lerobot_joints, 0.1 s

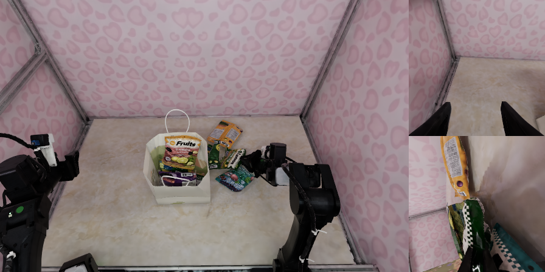R joints -4 110 49 20 -41 62, 442 -222 54, 61 62 -49, -36 -33 -87, 11. L joints 21 47 50 -24 15 6, 299 372 302, 93 8 -35, 9 -100 0, 64. Camera -116 -66 880, 64 1 -77, -1 -100 -1
{"right_j1.pos": -3.8, "right_j2.pos": 109.6, "right_j3.pos": 49.5, "right_j4.pos": 20.4, "right_j5.pos": -40.9, "right_j6.pos": 62.3, "right_grip.pos": 12, "left_j1.pos": 21.4, "left_j2.pos": 47.1, "left_j3.pos": 50.4, "left_j4.pos": -24.3, "left_j5.pos": 15.4, "left_j6.pos": 6.0, "left_grip.pos": 69}

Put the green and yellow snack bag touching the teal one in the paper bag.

{"right_j1.pos": -5.3, "right_j2.pos": 104.8, "right_j3.pos": 49.1, "right_j4.pos": 15.2, "right_j5.pos": -42.3, "right_j6.pos": 61.0, "right_grip.pos": 9, "left_j1.pos": 21.4, "left_j2.pos": 47.1, "left_j3.pos": 50.4, "left_j4.pos": -24.3, "left_j5.pos": 15.4, "left_j6.pos": 6.0, "left_grip.pos": 69}
